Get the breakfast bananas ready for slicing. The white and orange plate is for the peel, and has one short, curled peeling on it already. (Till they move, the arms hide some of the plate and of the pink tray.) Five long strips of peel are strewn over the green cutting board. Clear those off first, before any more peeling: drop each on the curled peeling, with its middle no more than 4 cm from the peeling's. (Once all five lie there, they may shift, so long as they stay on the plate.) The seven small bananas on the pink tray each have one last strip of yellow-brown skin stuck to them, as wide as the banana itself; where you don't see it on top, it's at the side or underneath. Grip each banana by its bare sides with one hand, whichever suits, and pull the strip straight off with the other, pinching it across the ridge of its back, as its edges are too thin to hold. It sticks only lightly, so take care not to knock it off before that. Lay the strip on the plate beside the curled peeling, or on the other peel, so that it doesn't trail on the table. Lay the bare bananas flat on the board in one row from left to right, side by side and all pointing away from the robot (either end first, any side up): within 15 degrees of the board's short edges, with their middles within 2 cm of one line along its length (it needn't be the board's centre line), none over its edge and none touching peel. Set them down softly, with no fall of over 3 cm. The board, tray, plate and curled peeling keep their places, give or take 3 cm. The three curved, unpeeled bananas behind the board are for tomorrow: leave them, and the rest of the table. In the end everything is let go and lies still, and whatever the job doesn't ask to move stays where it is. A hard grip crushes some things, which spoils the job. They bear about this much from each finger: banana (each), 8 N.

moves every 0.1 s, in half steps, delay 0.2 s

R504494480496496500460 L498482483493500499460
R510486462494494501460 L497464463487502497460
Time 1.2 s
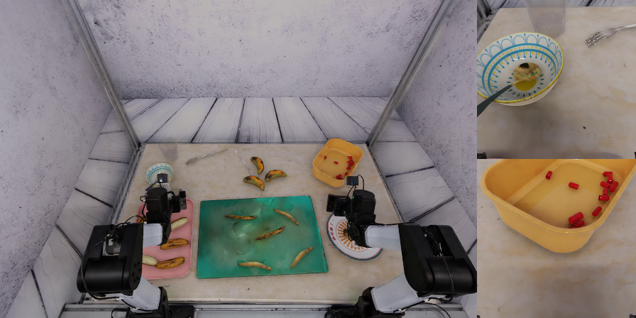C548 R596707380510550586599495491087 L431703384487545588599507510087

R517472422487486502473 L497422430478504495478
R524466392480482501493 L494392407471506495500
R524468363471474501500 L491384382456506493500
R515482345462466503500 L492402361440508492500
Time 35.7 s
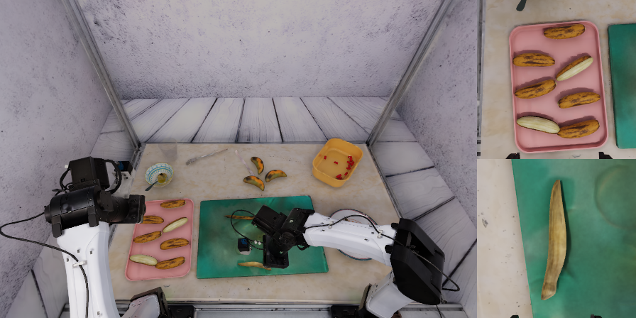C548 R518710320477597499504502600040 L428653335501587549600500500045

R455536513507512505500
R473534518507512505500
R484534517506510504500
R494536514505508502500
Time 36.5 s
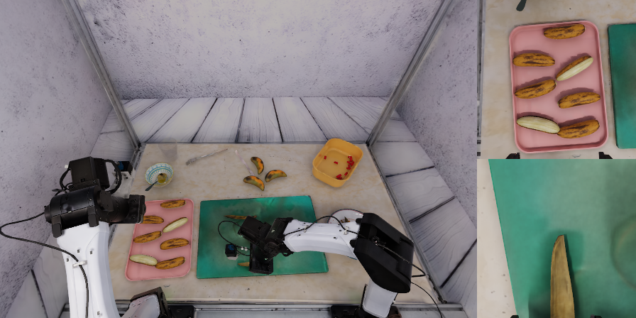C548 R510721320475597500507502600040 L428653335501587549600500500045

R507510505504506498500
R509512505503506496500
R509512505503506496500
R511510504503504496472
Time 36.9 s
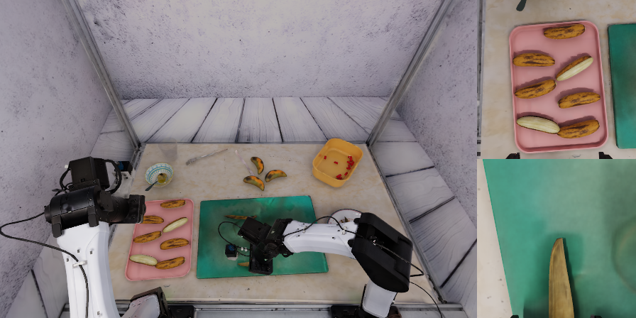C548 R509721321474597501508501600040 L428653335501587549600500500045

R508508503501502497472
R505504502501502497486
hold
hold
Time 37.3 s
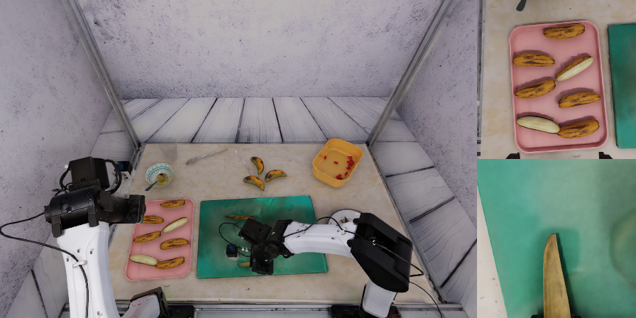C548 R510722321475597502510500600016 L428653335501587549600500500045

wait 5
R502476499
R502450499
R531416509500512500500
R557386521502524504500
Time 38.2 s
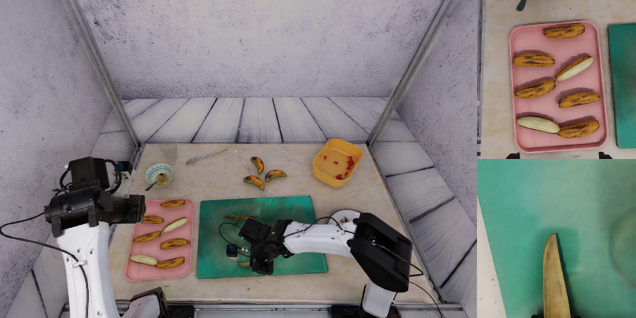C548 R511722321477597502510500599016 L428653335501587549600500500045

R607398536504544507500
R647430552504560507500
R676474549498568501500
R680494543496568497500
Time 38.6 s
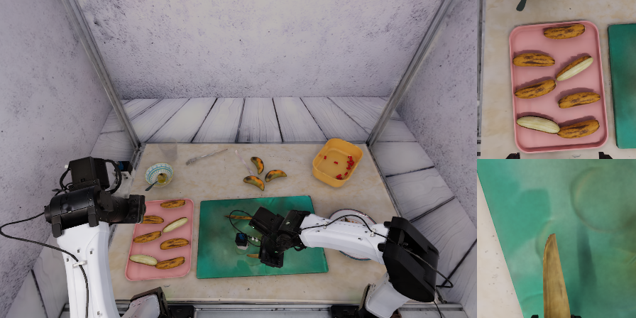C548 R524708326474596508528499596016 L428653335501587549600500500045

R670492545500568500500
R666486547504566503500
R667484549504566503500
R666488547504562503500
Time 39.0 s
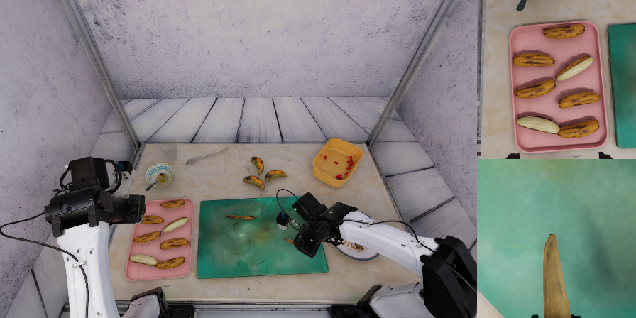C548 R555709334483597515565500576016 L428653335501587549600500500045

R663490544504558503500
R659490542504556503500
R638508539504548503500
R619524542505540502500
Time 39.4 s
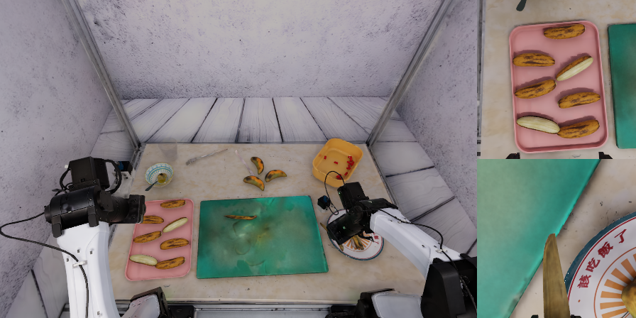C548 R588709342492598520592500538016 L428653335501587549600500500045

R569534540510520502500
R534540537514506502500
R507524528514498502500
R501510520513496503500
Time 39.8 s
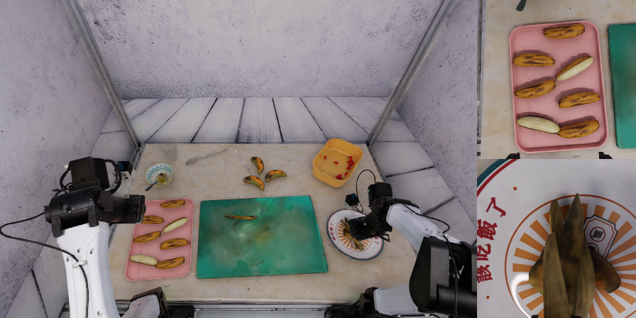C548 R600716345496598519597500524016 L428653335501587549600500500045

R499494521513496503500
R497490517511496504500
R497492513508496503500
R497492508506496504500
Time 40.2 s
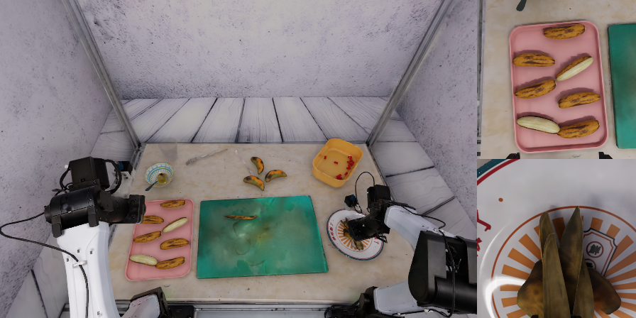C548 R600718346495598521597499524016 L428653335501587549600500500045

R499492507505498502500
R500494504
R500494504
R501494502
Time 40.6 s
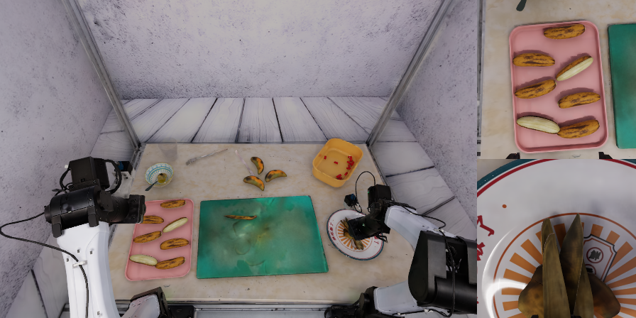C548 R600718347494597522597500526016 L428653335501587549600500500045

R501494502
R500496500
hold
hold
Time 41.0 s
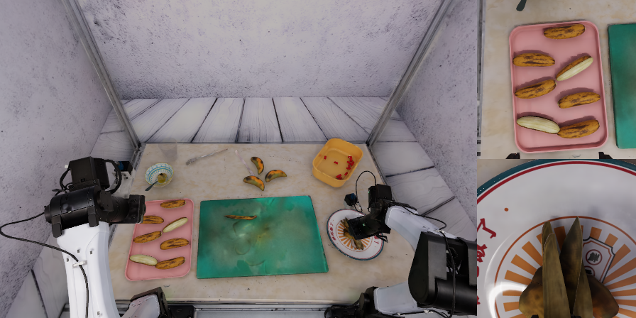C548 R600717348494597524597500526016 L428653335501587549600500500045

hold
hold
R500500500500500500513
R500500500500500500513
R500500500500500500508
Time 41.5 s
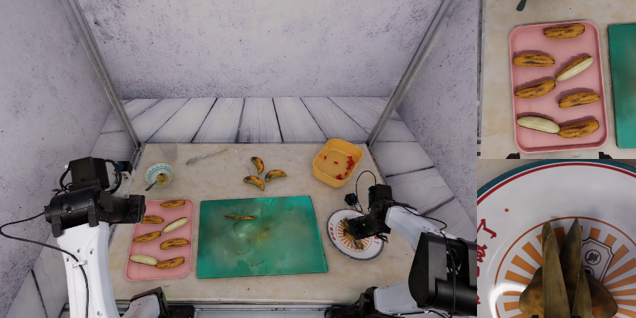C548 R600717348494597524597500526020 L428653335501587549600500500045

hold
hold
hold
R499476498
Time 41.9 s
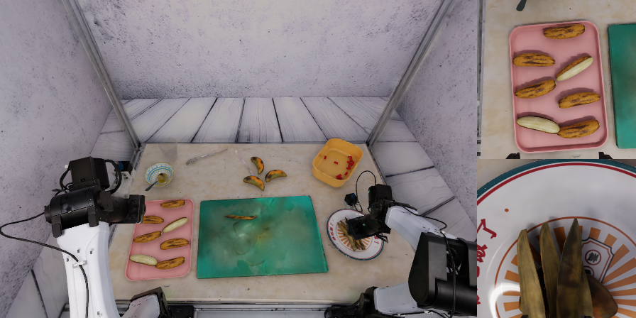C548 R600717348494597524597500526028 L428653335501587549600500500045

R500450496
R455432504500478500500
R414424520500456500500
R363450525498430501500
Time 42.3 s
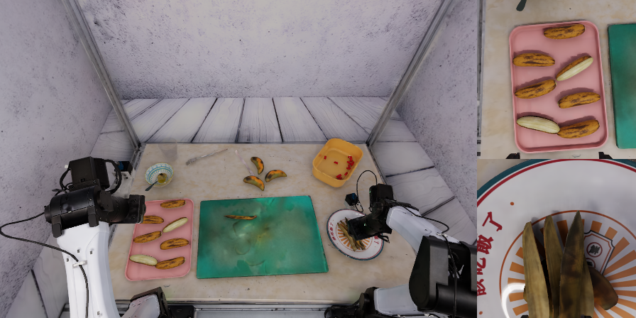C548 R599712347494597524596500527028 L428653335501587549600500500045

R338478525496418500500
R329500524493414499500
R325506531493412499500
R327500539497412499512
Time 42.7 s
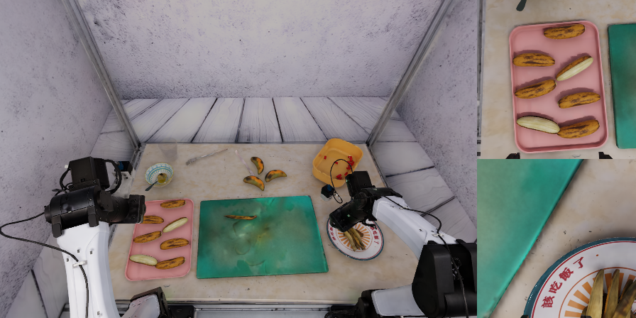C548 R574706352485597520577499564028 L428653335501587549600500500045

R326496541500410500512
R325498540500408500507
R325502533498406501500
R333504527496408500500
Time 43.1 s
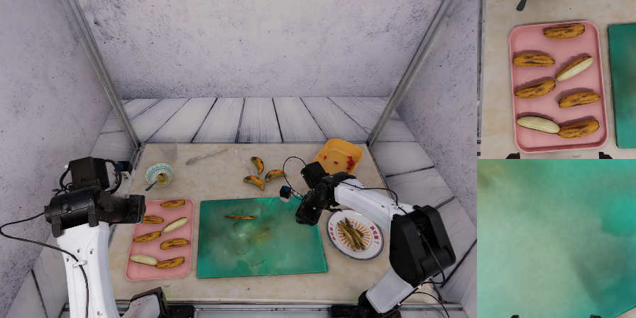C548 R545706359478597511539499592040 L428653335501587549600500500045

R343506520495410498500
R381508508494426496500
R413512496491440495500
R461514484490462494500
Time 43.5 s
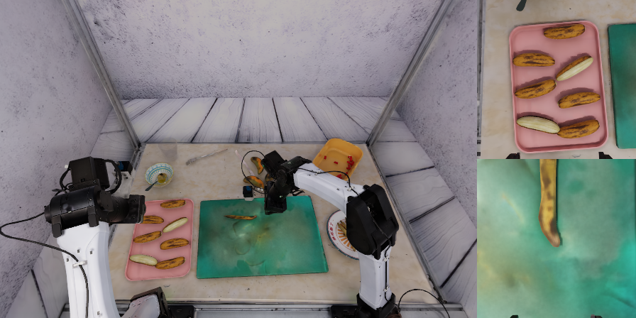C548 R517705367473596504496495600040 L428653335501587549600500500045

R487514482490478494500
R501516479490488494500
R499514485491492495500
R496514491492496497500
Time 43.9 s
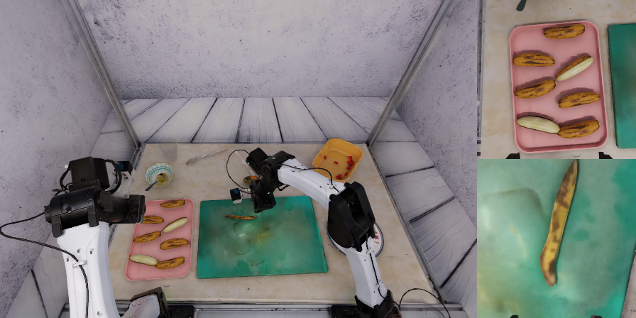C548 R513705367475597498482497598040 L428653335501587549600500500045

R494512492493496499500
R495512494496496500500
R496508493
R496504496
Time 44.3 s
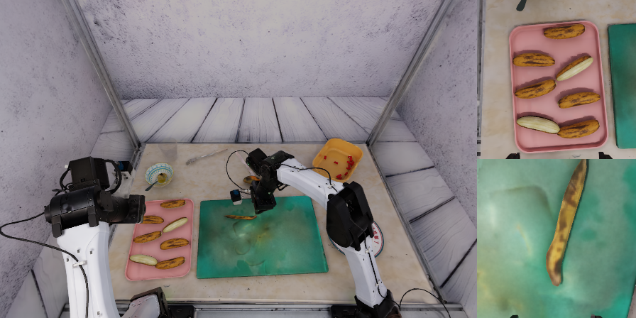C548 R513706366476597496480499598040 L428653335501587549600500500045

R498504496
hold
hold
hold
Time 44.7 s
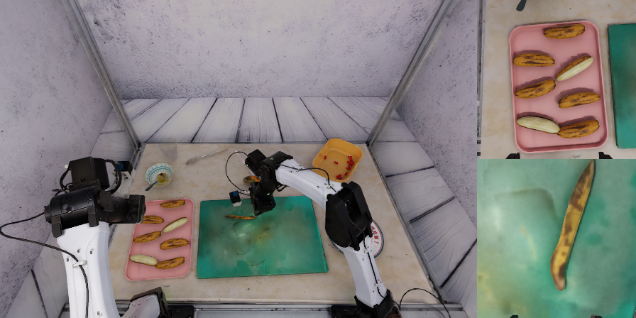C548 R512706365475597495479500598040 L428653335501587549600500500045

R483514502499512498500
R463524503499524498500
R444536503500536500500
R431538510503544501500
R442536518505542502500
R453536526507540501500
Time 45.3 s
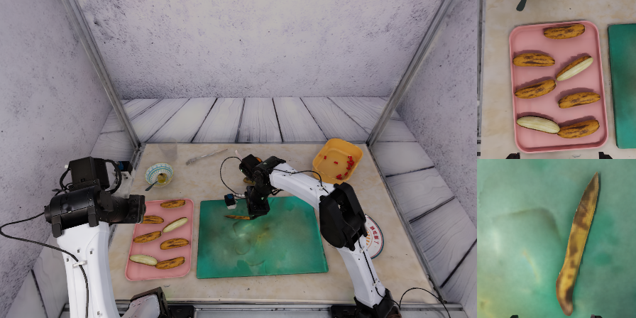C548 R505712363476597494489503599040 L428653335501587549600500500045

R473534527509530500500
R485532528509522500500
R494530523509514500500
R499536516506510499500
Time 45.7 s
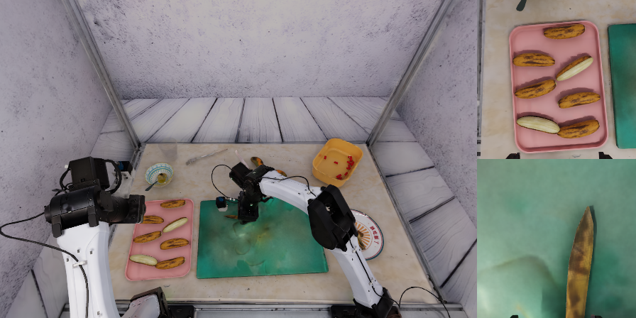C548 R500718363476597497502503600040 L428653335501587549600500500045

R504532512504508498500
R504522512504508498500
R504512512505506497500
R504506509505506497500
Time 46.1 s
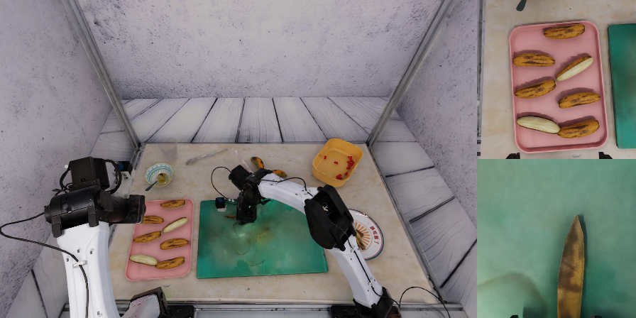C548 R499722364475597498504503600040 L428653335501587549600500500045

R506506508504506498500
R506506508504506498500
R505504506
R505502506
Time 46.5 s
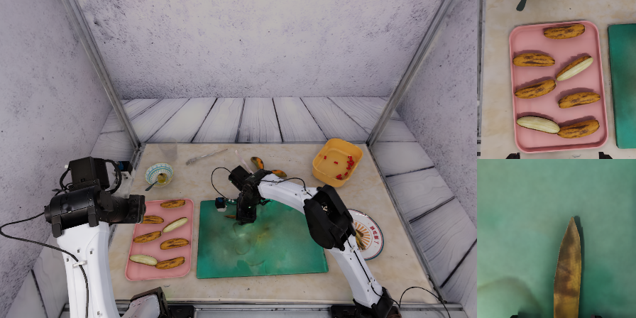C548 R499723364475597499505502600040 L428653335501587549600500500045

R505502506504502498468
R505502506504502498468
R505502502501502497484
R505502497
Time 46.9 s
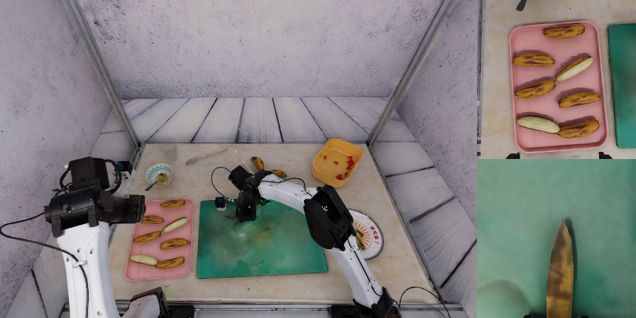C548 R499723366474597502506500600009 L428653335501587549600500500045

R507502496
R505500497
R505500497
R504500498
R503500496
R503500496
R504500498
R504500498
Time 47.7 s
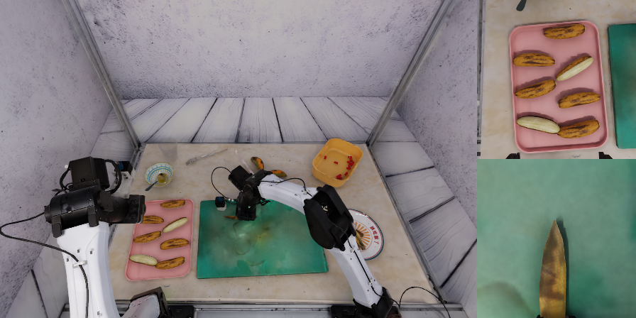C548 R499723366474597502507500600009 L428653335501587549600500500045

R503500496
R503500496
R504500498
R504500498
R504476498
R504452498
R530418497500510500500
R548386498505520506500
R592394497510536511500
R630412496513552513500
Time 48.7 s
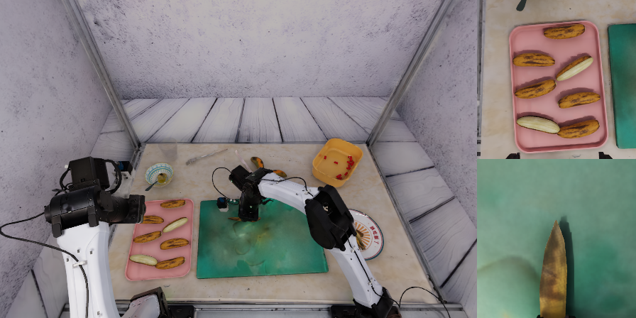C548 R504719362482598498510504599009 L428653335501587549600500500045

R652446500513562513500
R648466509516564514500
R639472516521564514500
R636470517523564515500
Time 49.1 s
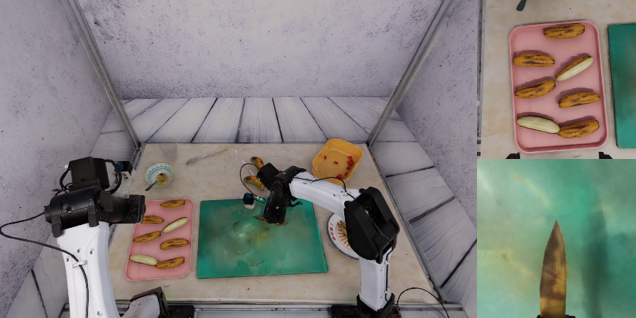C548 R533711355485599500538505592009 L428653335501587549600500500045

R639468518524564513500
R640470517524562513500
R646474515522562509500
R650476510521560507500
